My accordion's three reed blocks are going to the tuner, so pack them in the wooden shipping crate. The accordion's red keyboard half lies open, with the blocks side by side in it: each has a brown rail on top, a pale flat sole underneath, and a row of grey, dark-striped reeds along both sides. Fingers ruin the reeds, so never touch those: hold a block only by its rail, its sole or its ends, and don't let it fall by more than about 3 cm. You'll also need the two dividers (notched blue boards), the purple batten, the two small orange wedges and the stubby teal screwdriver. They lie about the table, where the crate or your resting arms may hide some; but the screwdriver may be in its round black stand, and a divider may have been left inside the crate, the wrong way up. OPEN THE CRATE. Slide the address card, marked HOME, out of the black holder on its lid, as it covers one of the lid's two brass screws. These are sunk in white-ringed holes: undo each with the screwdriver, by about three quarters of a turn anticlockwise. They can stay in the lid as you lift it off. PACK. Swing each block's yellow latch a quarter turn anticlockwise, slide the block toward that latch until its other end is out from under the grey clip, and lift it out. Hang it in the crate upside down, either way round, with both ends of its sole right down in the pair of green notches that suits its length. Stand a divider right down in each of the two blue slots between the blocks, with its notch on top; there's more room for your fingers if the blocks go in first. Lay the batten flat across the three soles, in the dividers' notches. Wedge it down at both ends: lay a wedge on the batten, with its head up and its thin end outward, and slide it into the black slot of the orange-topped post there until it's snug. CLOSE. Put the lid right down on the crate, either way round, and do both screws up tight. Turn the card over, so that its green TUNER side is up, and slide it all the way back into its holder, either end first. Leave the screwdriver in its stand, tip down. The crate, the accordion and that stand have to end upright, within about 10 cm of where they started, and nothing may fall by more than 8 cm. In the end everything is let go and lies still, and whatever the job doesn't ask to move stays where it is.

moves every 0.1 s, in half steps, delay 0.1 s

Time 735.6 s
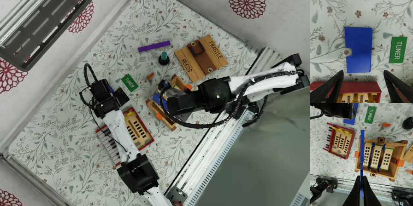C580 R521703278468595501561520576006 L453739293487595529577491563089

R520534530527524485495 L491526487487500509500
R515534527524520488495 L497522487490500506500
R513536521522516489495 L498522489488498505500
R511536519521516490495 L498522489490498503500
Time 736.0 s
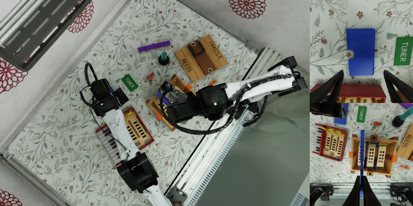C580 R524705279473596510567511573006 L451740293485595527579495562089

R513534521518514490495 L498522489490498503500
R511538522518512490495 L500522487491498502500
R514542522515510490495 L499518490493498501500
R513540521515508490495 L501512492
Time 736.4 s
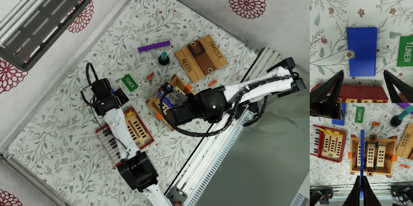C580 R524706279474596513570510571006 L451742292483595525579498562089

R508534519515508493495 L502508493
R504526517513508494495 L502504496
R504526517513506494495 L503502497
R504526517513506494495
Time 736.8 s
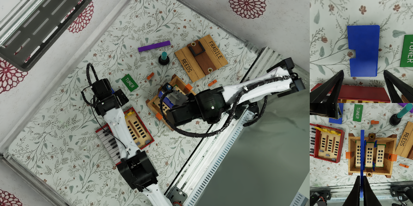C580 R525707279475596514570508571006 L451743292482596523578499562089

R504526517513506494495
R505522515512506495495
R502514511507504496495
R501504507
